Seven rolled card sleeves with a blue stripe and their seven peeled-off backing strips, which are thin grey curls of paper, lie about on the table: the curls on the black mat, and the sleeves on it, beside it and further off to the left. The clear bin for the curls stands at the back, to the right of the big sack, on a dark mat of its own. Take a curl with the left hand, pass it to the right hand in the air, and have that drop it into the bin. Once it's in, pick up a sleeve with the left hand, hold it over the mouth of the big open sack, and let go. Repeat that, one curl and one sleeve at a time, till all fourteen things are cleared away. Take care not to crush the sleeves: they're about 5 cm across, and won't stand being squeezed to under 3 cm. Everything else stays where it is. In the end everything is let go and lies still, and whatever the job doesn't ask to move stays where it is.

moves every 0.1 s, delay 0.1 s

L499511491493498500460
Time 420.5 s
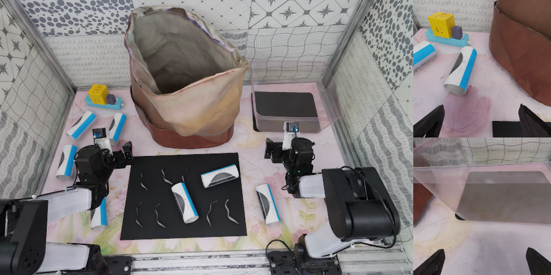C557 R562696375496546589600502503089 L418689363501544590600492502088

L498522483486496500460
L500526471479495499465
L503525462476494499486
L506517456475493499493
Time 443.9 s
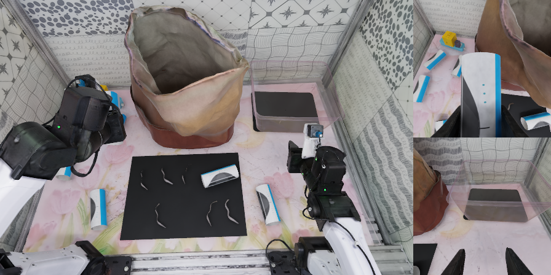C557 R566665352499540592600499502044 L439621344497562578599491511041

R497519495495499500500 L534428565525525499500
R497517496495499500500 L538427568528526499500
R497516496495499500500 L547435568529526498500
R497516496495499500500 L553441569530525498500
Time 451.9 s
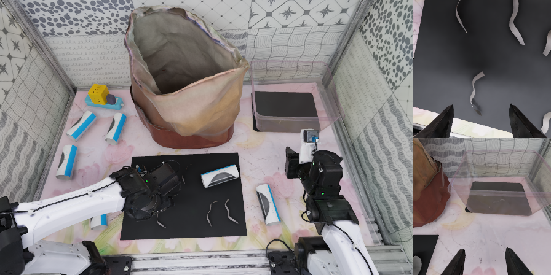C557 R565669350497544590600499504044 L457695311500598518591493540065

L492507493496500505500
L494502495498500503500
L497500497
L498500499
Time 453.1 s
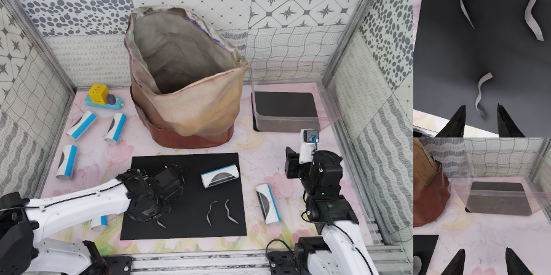C557 R565669350497544590600499504044 L456701309496599515592497540036

L499525506500500500500
L501515506
L501509506501500499500
L503504506
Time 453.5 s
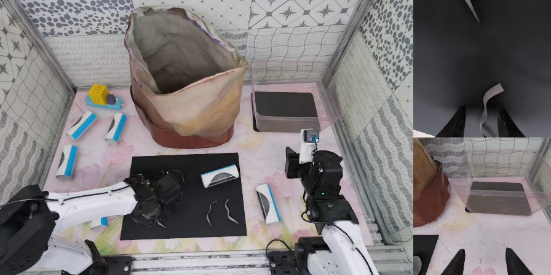C557 R565669350497544590600499504044 L454709309494599513592501540036

L503502506
L502501505
L502500505
L501500505
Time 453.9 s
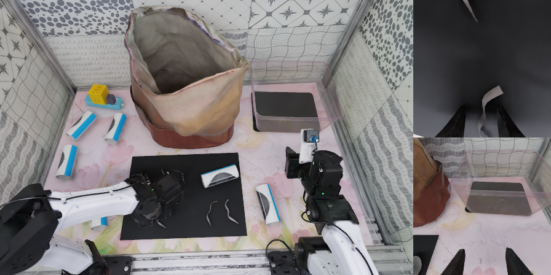C557 R565669350497544590600499504044 L455710309494599513592500540036

L501500504
L501500504
L501500502
hold
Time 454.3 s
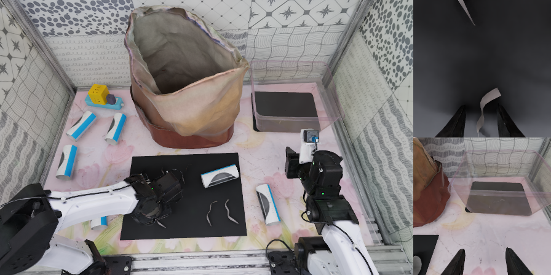C557 R565669350497544590600499504044 L455710310495599514592499540036

hold
hold
hold
R493503496498496498500 L500500500500500500470
R487507493497492497500 L500500500500500500470
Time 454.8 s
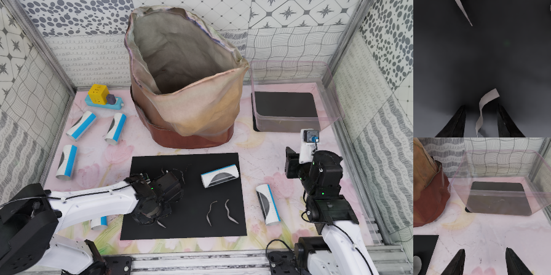C557 R565669350497544590600499504044 L455710310495599514592499540028

R476510486496485495500 L500500500500500500485
R467513480495480494500
R457515473495474493500
R452518469495471492500
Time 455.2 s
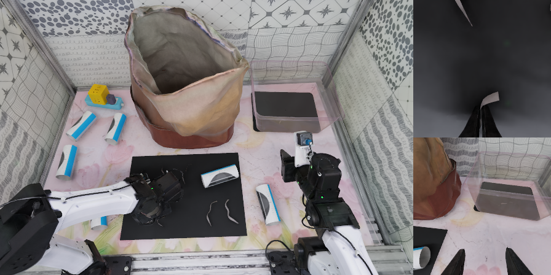C557 R558668347487543590598495517044 L455710310495599514592499540002

R451519466495469492500 L494494494498499503500
R451519465495468492500 L488487488495499505500
R453518464496468492500 L498475489496499500500
R454518462496468492500 L513464494498499493500
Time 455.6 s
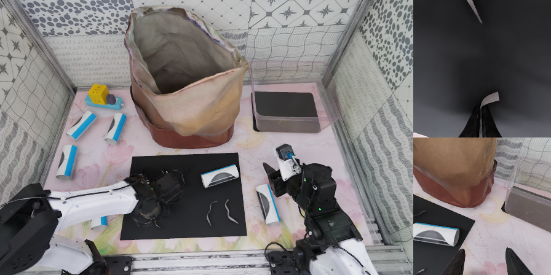C557 R543669338463542583588488546044 L453709308492599511592503539002

R455516461498468492500 L536453505502497481500
R457514462499468492500 L549448512503495473500
R458514461499469492500 L563454515502494468500
R460514461499469492500 L573459518501494465500
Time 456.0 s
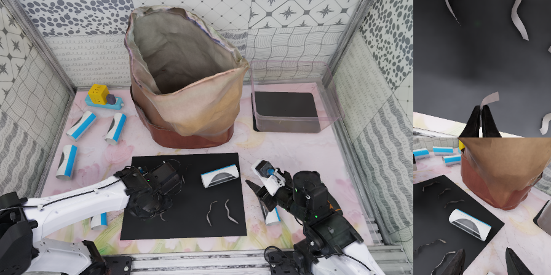C557 R528670327441544567567482571044 L462697311508599514590487542002

R460511462500470494500 L578470518499495466500
R462508465501471495500 L581476519497496468500
R461502476504477498500 L573483516497498474500
R460494488507482502500 L565484513498499477500
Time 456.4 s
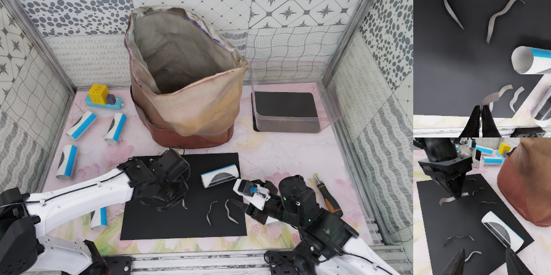C557 R515672315425547547541478588044 L480691318533593515581464547002

R460501500505489503500 L549485509499500483500
R461512508502494502500 L536486506500500487500
R467522509500497499500 L525487504500500491500
R473525508498499498500 L519488502501500493500
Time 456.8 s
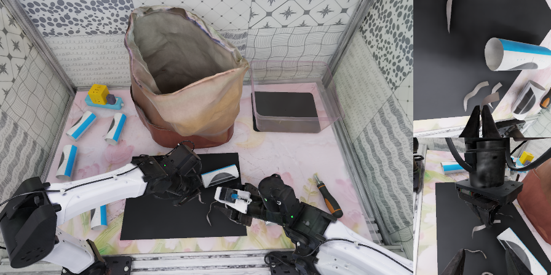C557 R503676313420548536527476593044 L490691321544589513575456549002

R483518505498500499500 L516488501501500494500
R489513503498500499500 L515489501501500494500
R494507501 L514489501501501494500
R497505499 L513489501501501495500
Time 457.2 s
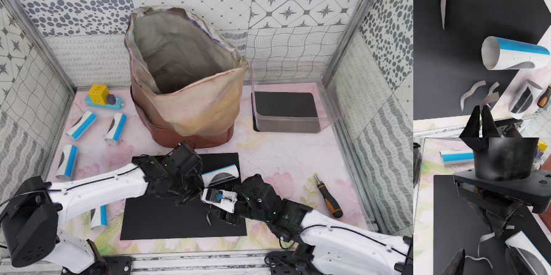C557 R497683314421552533524478594044 L492690321545588513574455549002

R499503499 L511490501501501495500
R500503498 L508494501501500497500
R500503498 L503498500
R500504498
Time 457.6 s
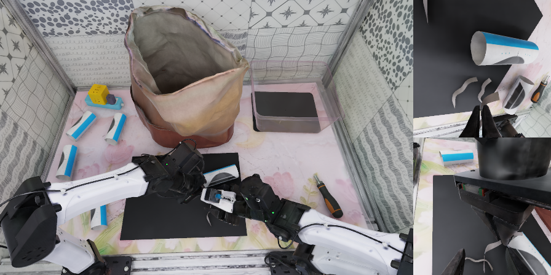C557 R497683314421552533524477594044 L495688321549586514573451548002

R500504498
R501504499
R501503499
R501503499
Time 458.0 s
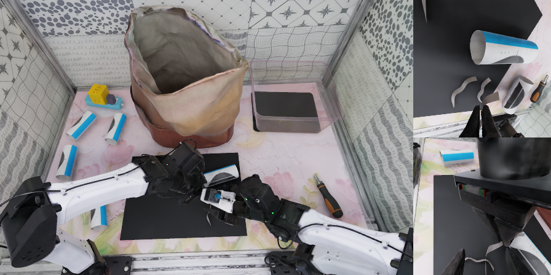C557 R497684314421552533525478594044 L495688321549586514573451548002

hold
hold
hold
hold
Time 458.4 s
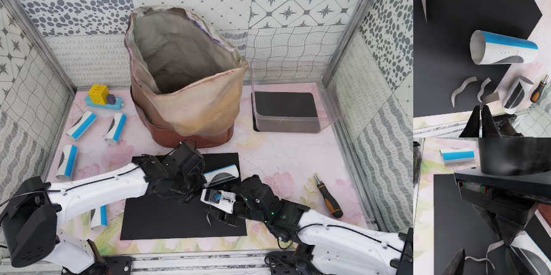C557 R497684314422553532525479595044 L495688321549586514573451548002

hold
R500500500500500500462
R500500500500500500462
R500500500500500500480
hold
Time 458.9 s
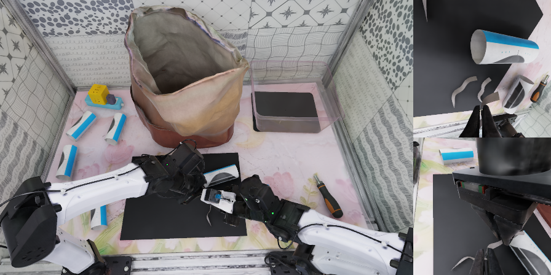C557 R497684314422553533525478594003 L495688321549586514573451549002

hold
hold
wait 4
L500500500500500500540
L501500500500500500540
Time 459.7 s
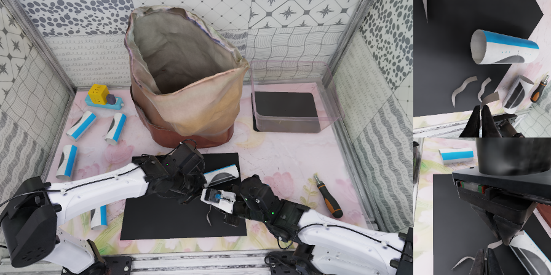C557 R497684314422553533525478594003 L495688321549586514573451549010

L500500500500500500540
L500500500500500500534
L500500500500500500526
L500500500500500500509
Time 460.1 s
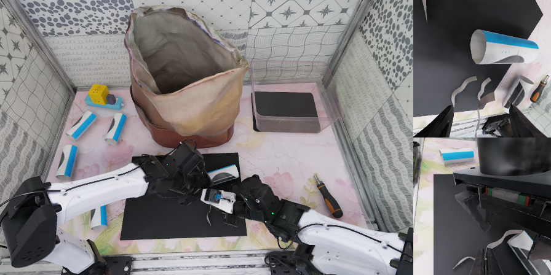C557 R497684314422553533525479594002 L495688321549586514572451549070

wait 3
L491496496498502502500
L481493492496503505500
L486474504505506498500
L495454518515508489500
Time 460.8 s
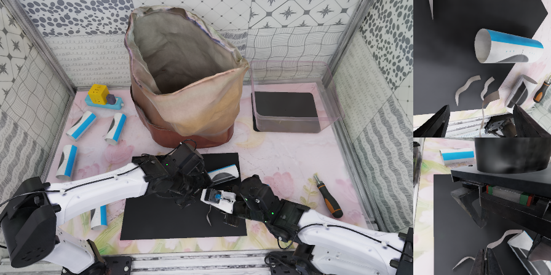C557 R497684314422553532525479595002 L493687320547588512575454547074

R507502501499502501500 L493461520524512486500
R514505502498505501500 L489478515529515487500
R527503511498511502500 L487501502530519494500
R538498521498517504500 L488513497530521500500
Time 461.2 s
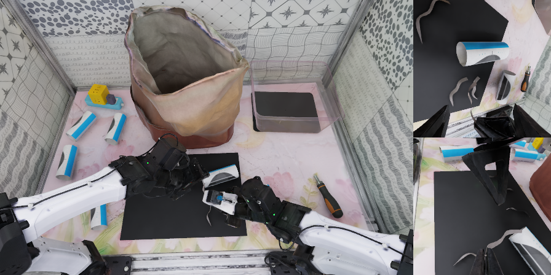C557 R499686314422553533526480594002 L489678323558578524572437529074

R546483540500525506500 L499508498532524502500
R549473552502530506500 L506503498534525503500
R549465561502531505500 L512499499535527504500
R547457566502531505500 L514499499535528505500
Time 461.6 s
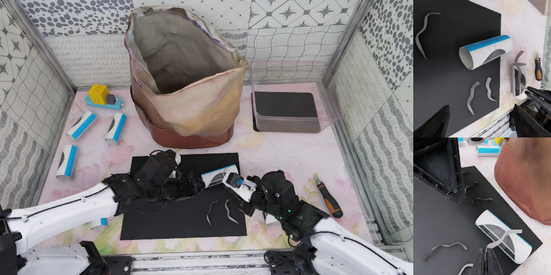C557 R514682327431549554552481583002 L487684320562573529577436496074

R547451569503531505500 L513499502534528506500
R548453568502531505500 L512501504533529507500
R551459567500530504500 L512504507532529509500
R554460567500530504500 L512508508532530511500
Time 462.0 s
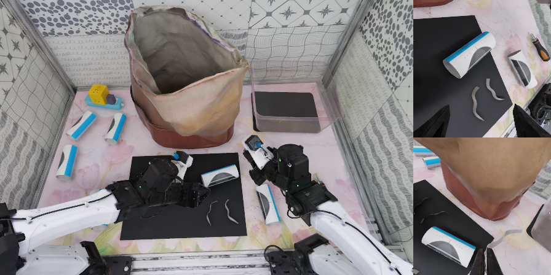C557 R530669353454546576579483559002 L491684321566568533574451453074

R556462568501530505500 L512509512531530512500
R557467568501530506500 L513506515531530511500
R559477568500530506500 L516502519531531510500
R560481569500530506500 L518496525531531508500
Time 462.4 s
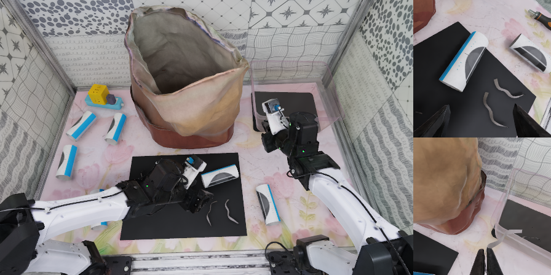C557 R544662372473547584592487537002 L493689323565569531563473427074

R561485570500529507500 L520494527531530506500
R561487570501529507500 L520497526529529506500
R555492563501525507500 L517501522525525506500
R549497555501522506500 L515503520520521505500
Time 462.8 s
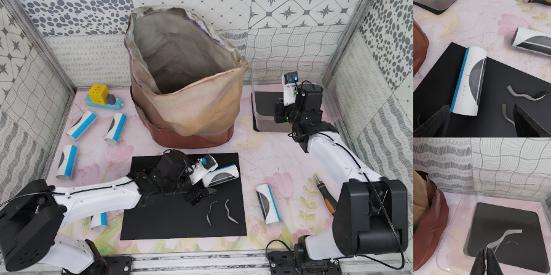C557 R560662395494550586599494511002 L497691331566569531543500410074

R537498540501516504500 L512502516515515503500
R528498530501512502500 L509501513510510501500
R518495516502508501500 L506499509506507499500
R512493509502506501500 L504497506504504498500
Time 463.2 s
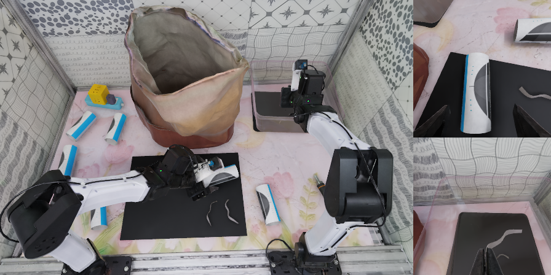C557 R569665407503552585600498498002 L500693335566569530530513405074

R510492505502505500500 L504496505503503497500
R510492504502504500500 L504496504502502497500
R509491505502504499500 L503497504501502498500
R509491505502504499500 L503498503501502498500
